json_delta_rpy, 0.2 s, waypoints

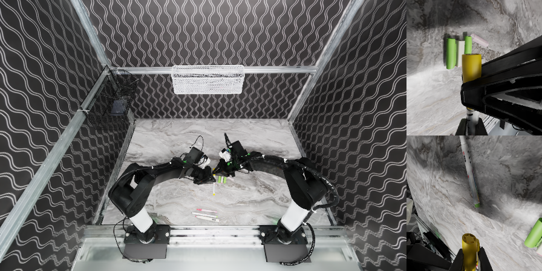R 276 -9 86, 3 70 -71, -3 -71 -70, 13. L 231 5 87, -4 -71 -71, -3 -71 71, 9. Camera -135 48 899, 63 1 -77, 0 -100 -1

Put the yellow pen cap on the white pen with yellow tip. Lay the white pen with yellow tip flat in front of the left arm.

{"right": {"position": {"x": -15.8, "y": 5.1, "z": -3.0}, "rotation": {"roll": 0.0, "pitch": 0.4, "yaw": 3.6}, "grip": 0.00}, "left": {"position": {"x": 16.1, "y": 1.9, "z": -1.7}, "rotation": {"roll": 0.4, "pitch": 0.0, "yaw": 3.1}, "grip": 0.00}}
